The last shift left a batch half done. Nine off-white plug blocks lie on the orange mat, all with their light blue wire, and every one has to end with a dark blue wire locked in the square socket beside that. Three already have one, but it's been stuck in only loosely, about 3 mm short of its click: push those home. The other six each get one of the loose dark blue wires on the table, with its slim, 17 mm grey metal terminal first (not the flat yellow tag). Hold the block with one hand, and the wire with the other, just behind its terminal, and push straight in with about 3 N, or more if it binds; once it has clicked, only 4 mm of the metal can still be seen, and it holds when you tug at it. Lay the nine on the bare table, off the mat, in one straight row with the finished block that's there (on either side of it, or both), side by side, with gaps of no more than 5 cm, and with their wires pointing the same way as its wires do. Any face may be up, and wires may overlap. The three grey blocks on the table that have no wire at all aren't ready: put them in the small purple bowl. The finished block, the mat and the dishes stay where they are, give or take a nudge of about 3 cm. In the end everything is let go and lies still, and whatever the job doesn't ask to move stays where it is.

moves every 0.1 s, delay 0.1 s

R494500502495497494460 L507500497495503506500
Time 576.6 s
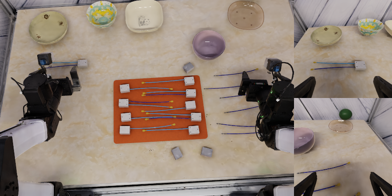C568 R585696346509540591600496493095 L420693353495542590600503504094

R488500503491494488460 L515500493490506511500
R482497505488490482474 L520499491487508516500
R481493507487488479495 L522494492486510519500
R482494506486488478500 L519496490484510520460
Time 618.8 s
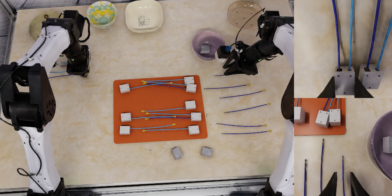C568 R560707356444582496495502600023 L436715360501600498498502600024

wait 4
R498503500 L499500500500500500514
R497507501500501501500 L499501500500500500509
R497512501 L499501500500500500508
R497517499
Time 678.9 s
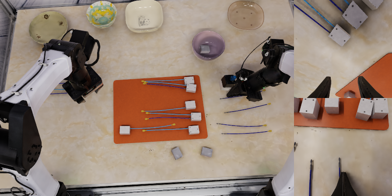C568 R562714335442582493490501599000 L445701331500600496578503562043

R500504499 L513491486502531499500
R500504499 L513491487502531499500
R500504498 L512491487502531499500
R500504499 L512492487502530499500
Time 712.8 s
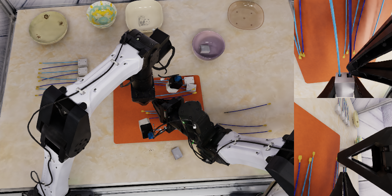C568 R498693323435540565495413548008 L489696325498599486509486401025

R498500498 L508501503501500496490
R507495487 L510501505501500495490
R516489477 L510500505502500495490
R519488474 L510500505502500495490
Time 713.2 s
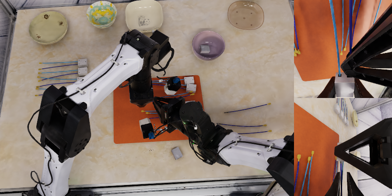C568 R500691322435539566496412547013 L488696324496599484509484402025

R517498483490499495527 L505500506502491496490
R515515493481500490527 L500500507503483497490
R517527498473501486514 L494499507503476499490
R516528499470502486500 L492495508505472499490
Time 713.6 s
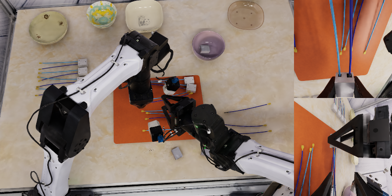C568 R506686320438542566495414550039 L486697324495598483516484403025

R518528496469503486500 L490493509505470499490
R518529492468503486500 L491494509506469499490
R519532489467503486500 L491496511506468500490
R519535488465503485500 L490497511506468500490
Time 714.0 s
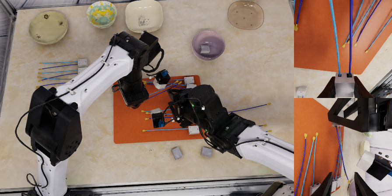C568 R511688325448561560490426567039 L481697323496599483543486411025

R520536486465504485500 L490497511506469500490
R521534484465504485500 L489497511506469500490
R521531483466505485500 L490496512507468500490
R522530483466506484500 L490496512507468500490
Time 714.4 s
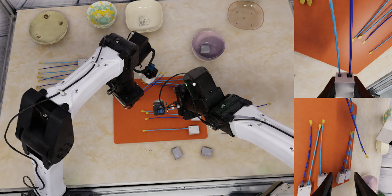C568 R516693328461580547486445582039 L476697323497599484567490426025

R522529482467507484500 L489497512507468501490
R524528481467508484500 L489497513506468501490
R526527480467508483500 L488497513506469501490
R527526481468509482500 L488497512506469501490
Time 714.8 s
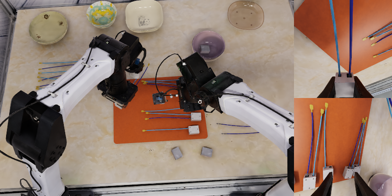C568 R520698331476592530487466593039 L471696323498599485586494449025

R527525480469509481500 L487497511507469501490
R528523478469510481500 L487497512507468501490
R523517476474507485500 L487497512507468501490
R518511474480505490500 L487497513507468501490
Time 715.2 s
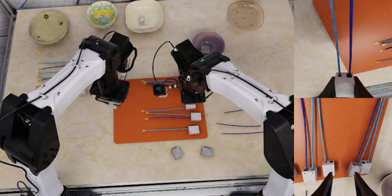C568 R525704334493599513492486599039 L465696322498599486597498476025

R513507473485503493500 L487498513507468501490
R508505476487502495500 L487498512507469501490
R506504479489501497500 L486498513507469501490
R504504481489501497500 L486497513507469501490
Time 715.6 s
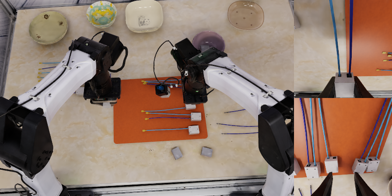C568 R528705332498600507494493600039 L460696322499599487600502505025

R503504483490500498500 L485497513507468501490
R502504485492500499500 L485498512507468501490
R502503488494500499500 L485498512506468501490
R501502491496500500500 L485498512506468501490
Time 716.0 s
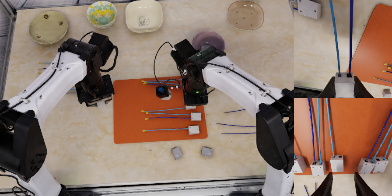C568 R529705329500600501495499600039 L455696322500599488594504534025

R501501495 L485498513506469502490
R500501498 L484498512506469502490
L484498512506469502490
L483498511507468502490
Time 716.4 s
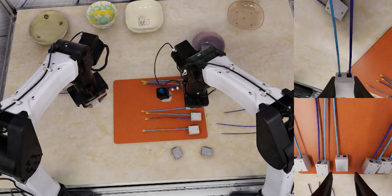C568 R529705328500600498495502600039 L450696323500599490580506559025

L483498511507468502490
L483498511507468502490
L483498512506469501490
L483498512506469501490
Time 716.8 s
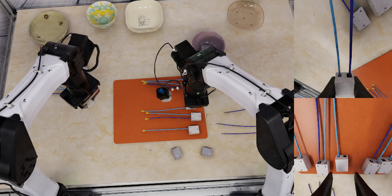C568 R529705327500600498495502600039 L445696323501600492559506580025

L483498511506469501490
L483498511506469502490
L483498511506468502490
L482499511506468502490
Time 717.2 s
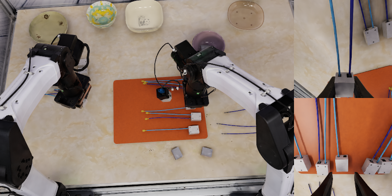C568 R529706327500600498495502600039 L440696323501600493533506594025

L481499510505468502490
L481499510505469502490
L488513510505478501490
L495528509505488501490
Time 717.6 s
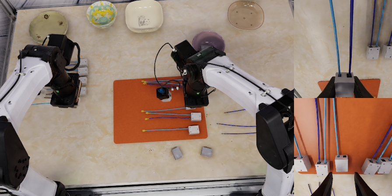C568 R529706328500600498495502600039 L435696324501600495505505600024

L500537509504496501490
L502533513505499501490
L502529519506499500490
L501527520505499501490
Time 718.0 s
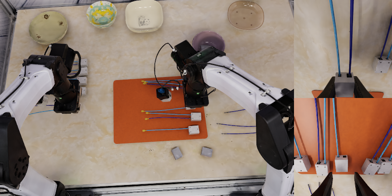C568 R529706328500600498495502600039 L434705322501600495499505600024

L500521518504499501490
L500518518503499501490
L499515517503499501490
L499514516
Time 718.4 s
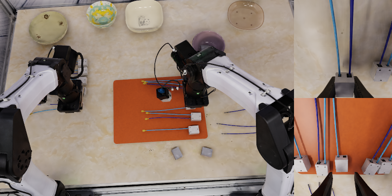C568 R529706328500600498495502600039 L434710325501600497499503600024

L500512517
L500510518
L500508519
L500507520503499501490
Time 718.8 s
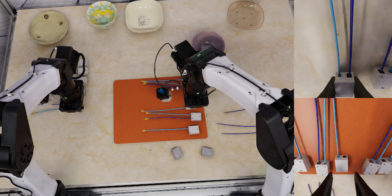C568 R529706328500600498495502600039 L435713326501600496499504600024

L500506520504499501490
L499506517503499501490
L499504515503499501490
L499503514503499501490
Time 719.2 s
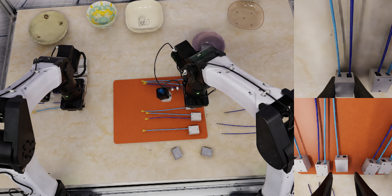C568 R529706328500600498495502600039 L435714328501600496499504600024

L499503514503499501490
L499503513503499501490
L499503513503499501490
L499502511
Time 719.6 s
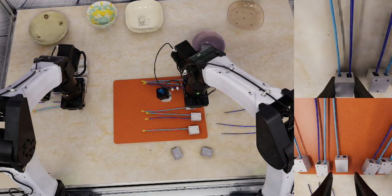C568 R529706328500600498495502600039 L435715329501600497499503600025

L499501507
L499500504
hold
hold
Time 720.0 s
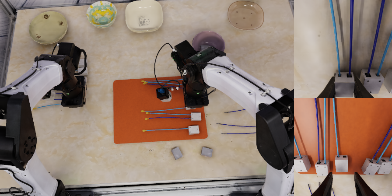C568 R529706328500600498495502600039 L435715331500600499499501600024

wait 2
R500509499500498499500 L500501499500500500514
R499518499500496499500 L500501499500500500509
R500521499500496499500 L500501499500500500507
R499519501501497500500
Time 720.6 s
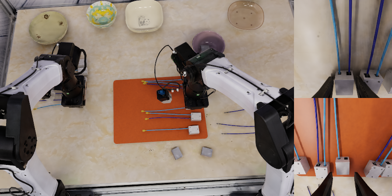C568 R530709327501600497495503600039 L434715332500600499499501600034

R497512503502497501500 L500495499
R496507505503498501500 L500489499
R497505504502498501500 L500480499
R498503503 L500473498
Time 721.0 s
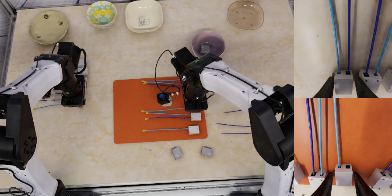C568 R530713327501600498494503600039 L434714332500600499498501600033

R498502502 L499464496
R498501501 L499456495
L499463494
L499475493
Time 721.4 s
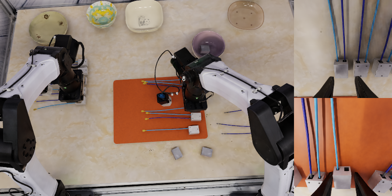C568 R530714327501600498494502600039 L435706334500600500498500600033

L499488490
L499492491
R499499500500498500480 L499492494
R499500500500499500480 L499492495
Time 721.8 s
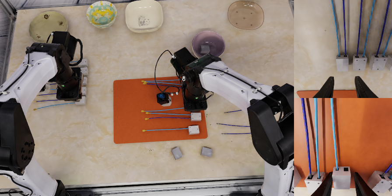C568 R529714327501600498493502600034 L435704333500600499498501600033

R499500500500499500489 L500492496
R499499500500500500495 L500493498
R499500500500500500495 L500496499
R499500500500500500495
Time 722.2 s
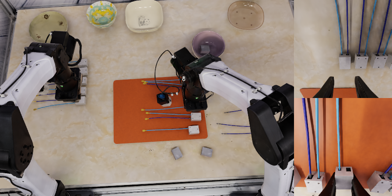C568 R529714327501600498492502600024 L434702332500600499498501600033

R499499500500500500476
hold
R500492500
R500486500
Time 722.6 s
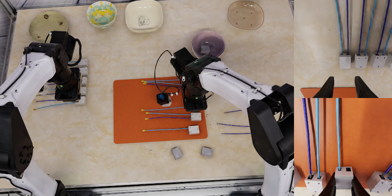C568 R529714327501600498492502600024 L434701331500600499498501600033

R500474500
R499464501
R493455502501505501490
R487449502501510501490
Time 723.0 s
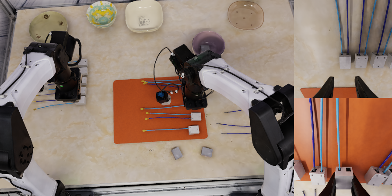C568 R529710328502600497492503600024 L434701331500600499498501600033

R485451501501513501490
R481463500500519500490
R480477499498523499490
R476490500497527499490
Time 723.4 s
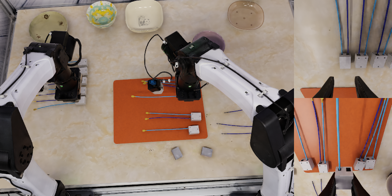C568 R522697330499600501501499600024 L434701331500600499498501600033

R474498501497529499490
R474500502497530499490
R472497504498530499490
R472498506499530500490
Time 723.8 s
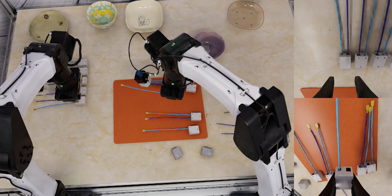C568 R512697332500600499524500597024 L434701331500600499498501600033

R472499505499531500490
R484515500499525499490
R494528497498519499490
R502535496499514499490
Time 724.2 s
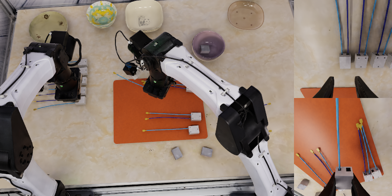C568 R503699333501600499546500589024 L434701331500600499498501600033

R501532502501510501490
R497526506503507503490
R495518509504505504490
R495515508503504503490
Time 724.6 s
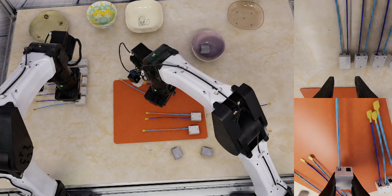C568 R505710330503600497552501585024 L434701332500600499498501600033

R496511507503503503490
R497510506502503502490
R499507504501503501490
R499503504501503501490
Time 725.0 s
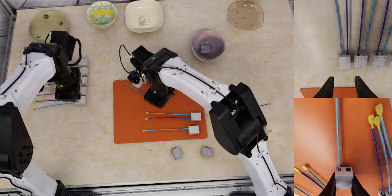C568 R504713332502600498553501585024 L434701332500600499498501600033

R499502503501502501517
R500501503501502501517
R500501503501502501515
R500501502
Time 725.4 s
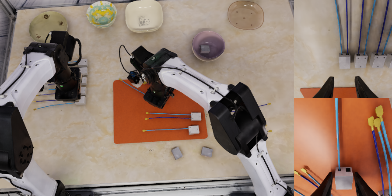C568 R503714332501600499553500585040 L434701332500600499498501600033

R501494501
R501487501
R501480501 L515499499500504500500
R500473501 L530498499500507500500
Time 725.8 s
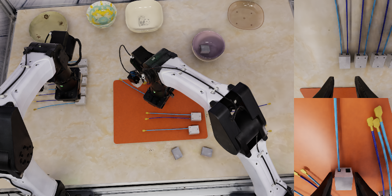C568 R503714332501600499554500584040 L434701332500600499498501600033

R500468502 L542496498500510500500
R501473501 L537496499499508500500
R513478497500498504487 L535494501499507499500
R524481494500494507487 L537494500499507500500
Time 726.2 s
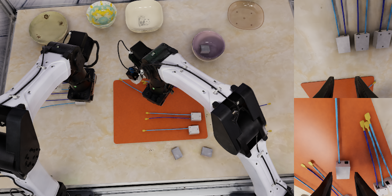C568 R503709332501600499554501584037 L446701331500600500510500600033

R531480493500490510492 L543493498499509500500
R523475502503491511500 L537494496498507500500
R519474506506489514500 L536495496498507500511
R518477503506487514500 L536496496498507500511
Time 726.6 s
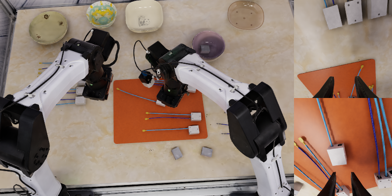C568 R514708329498600494551506586027 L458700332500600501520499598035

R524479498505486515500 L542497496498508500506
R517479502505488513500 L536497496498507500500
R518479503506488513500 L536501496498507500500
R518480501506487514500 L536504495498507500500
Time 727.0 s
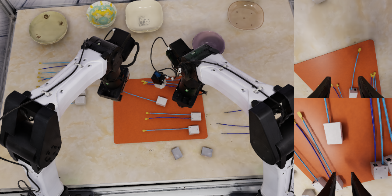C568 R522706328489599493542511590027 L470700332500600501529499596043

R524481497506485515500 L542507495498508500500
R519480499506488513500 L535506495498507500500
R519482501507487513500 L536506495498507500500
R519485499507486513500 L537507496498508500500
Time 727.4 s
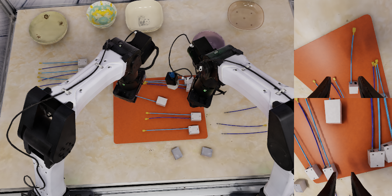C568 R531705327480598493533514593027 L481702332500600500538500593043

R523487495507485514500 L542508497498509500500
R519486498507488512500 L535508495498508500500
R519487499508487513500 L535508493498508500500
R519490498508486514500 L536508493497508500500
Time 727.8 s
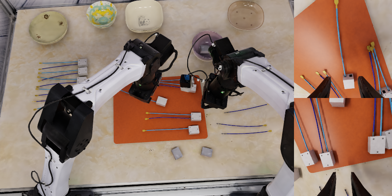C568 R540705326472596492524515596027 L493705332500600501546499589043

R524493495508485515500 L542509495498510500500
R520492497508488512500 L534508494497508501500
R522492497510486513500 L519506491497506501500
R523492496510485514500 L505501492497503501500
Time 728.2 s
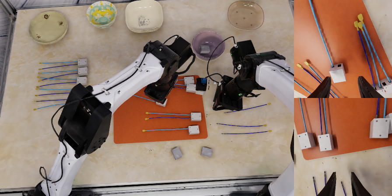C568 R549707324463592491514515598027 L505708333501600501553499585043

R524493494510485515500 L499498495497502501500
R517491496508488512500 L499498496497501501500
R511492494507488511500 L499498496
R507493493506489510500 L500498497
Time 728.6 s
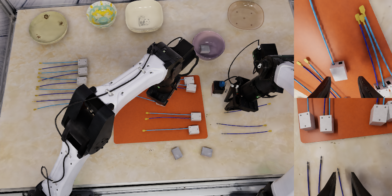C568 R558707324455589494504509600027 L505708332500600500554500584043

R509495491504491509500 L501500497
R510497491503493508500 L501501498
R507498490501493508500 L500502499
R504498490500494508500
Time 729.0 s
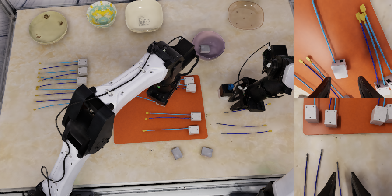C568 R562707324450587495496503600027 L506708331500600499554501584043

R504498490500495507500
R504497491500495507500
R504497492500495507500
R502497492499496506500
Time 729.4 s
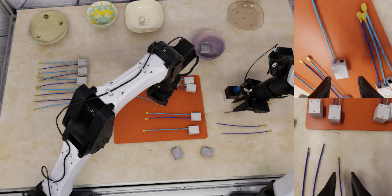C568 R564708323447585494492502600027 L506708331500600498554502584043

R500495493499497505500
R497493495500498504500
R497492496500499504500
R497492496499500504500
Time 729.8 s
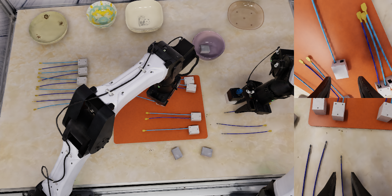C568 R565709322446584493489502599027 L506708331500600498554502584043

R497493496499500504500
R498493497499500503500
R499495498
R499496500
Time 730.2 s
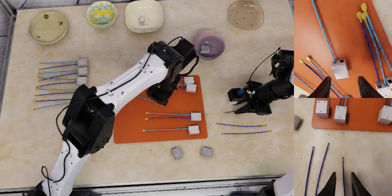C568 R565708321444582491489503599027 L506708331500600498554502584043

R500496501
R501497502
R501497502
R501498502
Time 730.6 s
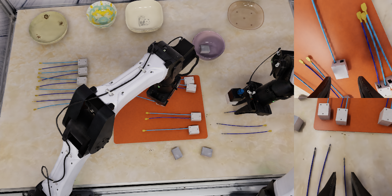C568 R565707321443582491489504599027 L506708331500600498554502584043

R501498502
R500499501
hold
hold
hold
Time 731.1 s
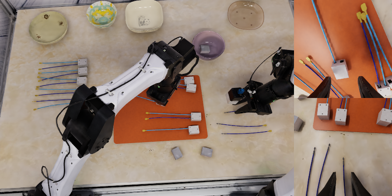C568 R565707321443582491489503599027 L505708331500600498554502584043

hold
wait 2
L501501498500494500500
L502501497501488500500
L502502495501482500500
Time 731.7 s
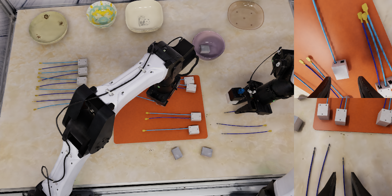C568 R565707321443582491489503599027 L505708331499600498553502585043

L504500495501479499500
R501510500 L505497497502484499500
R502517500501499500500 L506493499502489498500
R502518499 L505492499502494498500
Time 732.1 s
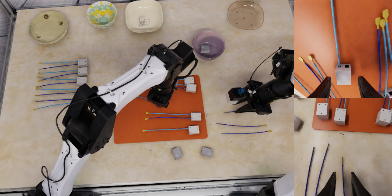C568 R565707322444582492489502599027 L505711330498600497538504592043

R501518499 L505498498502497499500
R501518499 L505502498
R501517498 L505502498
R501516497497499501500 L505503499
